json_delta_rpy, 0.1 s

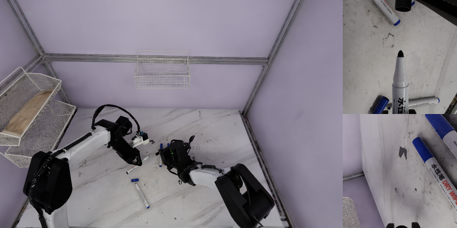R 393 -22 80, 66 55 -52, -43 -29 -86, 13. L 326 80 101, -17 -50 -85, -63 -61 49, 12. Camera -43 -49 823, 68 -3 -73, -1 -100 2

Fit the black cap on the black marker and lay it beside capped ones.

{"right": {"position": {"x": -1.5, "y": 2.7, "z": 0.2}, "rotation": {"roll": 0.1, "pitch": -0.1, "yaw": 0.3}, "grip": 0.00}, "left": {"position": {"x": -0.2, "y": 0.2, "z": -0.5}, "grip": 0.00}}
